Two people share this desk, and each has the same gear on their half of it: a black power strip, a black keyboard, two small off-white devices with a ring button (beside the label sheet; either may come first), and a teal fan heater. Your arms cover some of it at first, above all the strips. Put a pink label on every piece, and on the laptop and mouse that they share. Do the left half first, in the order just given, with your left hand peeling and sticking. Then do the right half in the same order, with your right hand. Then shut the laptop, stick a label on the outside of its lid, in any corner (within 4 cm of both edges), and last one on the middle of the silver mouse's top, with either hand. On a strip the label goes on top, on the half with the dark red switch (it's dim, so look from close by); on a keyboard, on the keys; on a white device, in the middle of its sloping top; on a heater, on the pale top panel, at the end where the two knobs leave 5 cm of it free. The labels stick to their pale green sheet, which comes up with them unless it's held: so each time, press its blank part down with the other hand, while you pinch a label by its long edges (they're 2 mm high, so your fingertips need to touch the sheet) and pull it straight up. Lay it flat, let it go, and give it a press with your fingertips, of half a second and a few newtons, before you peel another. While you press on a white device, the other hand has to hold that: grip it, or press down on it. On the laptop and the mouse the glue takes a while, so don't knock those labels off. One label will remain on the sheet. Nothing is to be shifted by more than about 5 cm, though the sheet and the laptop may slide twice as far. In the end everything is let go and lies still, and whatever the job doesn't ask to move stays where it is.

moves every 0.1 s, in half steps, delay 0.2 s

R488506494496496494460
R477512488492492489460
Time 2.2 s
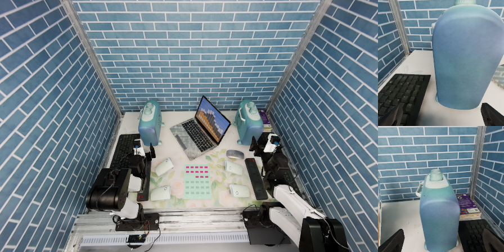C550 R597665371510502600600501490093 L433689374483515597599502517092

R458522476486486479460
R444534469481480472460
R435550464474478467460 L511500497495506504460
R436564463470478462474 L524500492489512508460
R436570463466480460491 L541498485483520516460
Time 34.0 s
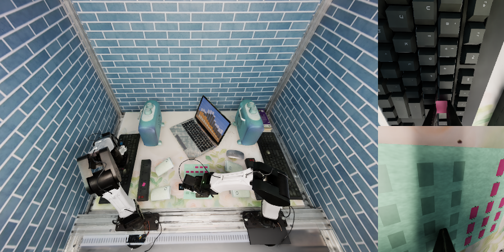C550 R516720327498591541498459591000 L405712349502600497600498508010

R504516493495500497500 L477474515510488507490
R504516493495500497500 L477474513508490506490
R504516493495500497500 L477474513508490506490
R504516493495500497500 L477474513508490506490
R504516493495500497500 L480476512508492506490
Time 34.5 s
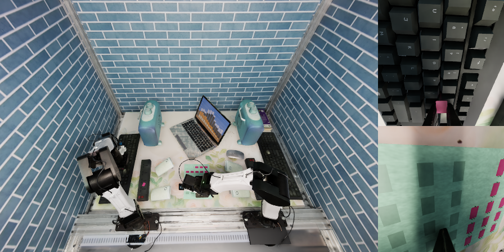C550 R516720327498591541498459591000 L405713349502600497599498510010

R504516493495500497500 L485480508506494505490
R504516493495500497500 L491484504504498505490
R504516493495500497500 L495486502
R504516493495500497500 L496486503
R505516491495498497500 L497490501
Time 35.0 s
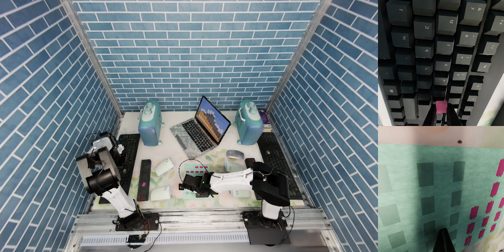C550 R516720327498591541498459591000 L403711351501600499599499514010

R504516493495498497500
R504514493495500497500
R504516493495500497500
R503516490495498497500
R505516491495498497500 L504512493
R504516493495500497500 L504522488
R504516493495500497500 L504530488
R504516493495500497500 L504536488
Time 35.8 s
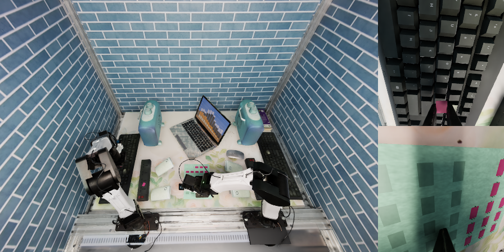C550 R516720327498591541498459591000 L402710351499600501599500514010

R504516493495500497500 L503530495
R504516493495500497500 L501528498
R504516493495500497500 L501524498
R504516493495500497500 L503522495
R504514493495500497500 L504520493
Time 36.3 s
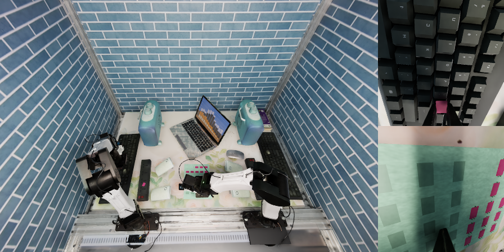C550 R516720327498591541498459591000 L402712351499600502599501514010

R504516493495500497500 L505520491
R504516493495500497500 L505516489
R504516493495500497500 L505516489
R504516493495500497500 L505514491496500498514
R504516493495500497500 L504512493496500498510
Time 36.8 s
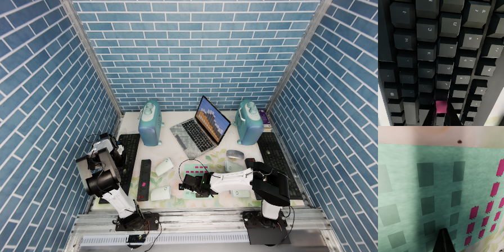C550 R516720327498591541498459591000 L402713351499600503599501514010

R504516493495500497500 L504512493496500498508
R505516491495498497500 L504512493
R505516491495498497500 L504512493
R504516493495500497500 L504512493
R504516493495500497500 L501496498
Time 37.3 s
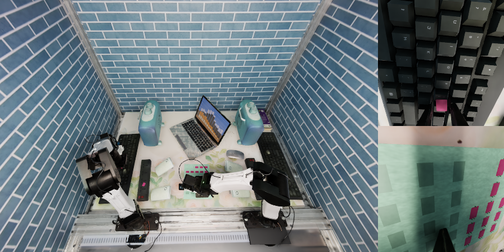C550 R516720327498591541498459591000 L402713350499600502599501514020

R504516493495500497500 L499484502
R504516493495500497500 L499484502
R504516493495500497500 L498484504
R504514493495500497500 L497488505
R504516493495500497500 L496488507
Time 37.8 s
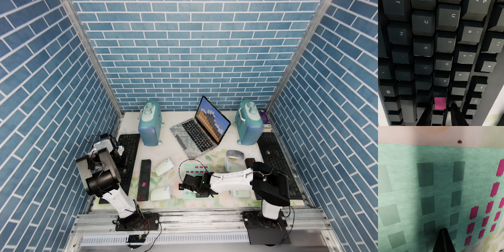C550 R516720327498591541498459591000 L403713350500600501599500514020

R504516493495500497500 L496488507
R504516493495500497500 L495488509
R505516491495498497500 L496492507
R505516491495498497500 L498496504
R504516493495500497500
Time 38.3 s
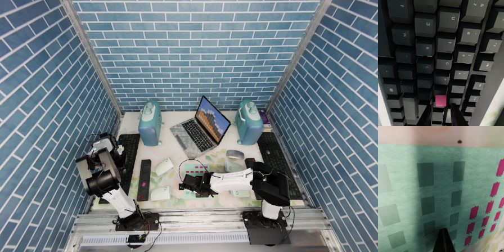C550 R516720327498591541498459591000 L402712350499600501599500514020

R504516493495500497500
R504516493495500497500
R504516493495500497500
R504514493495500497500
R504516493495500497500 L501502503500502500479
R504516493495500497500 L502502505500502500479
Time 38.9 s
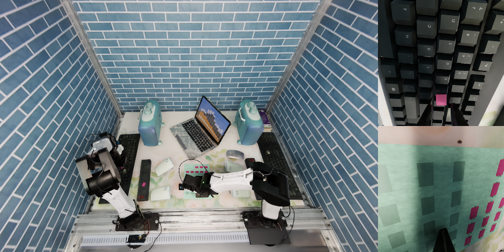C550 R516720327498591541498459591000 L402711350499600501599500514020

R504516493495500497500 L502506505500502500493
R504516493495500497500 L502512505
R504516493495500497500 L504516502
R505516491495498497500 L504520500
R504516493495500497500 L505522498
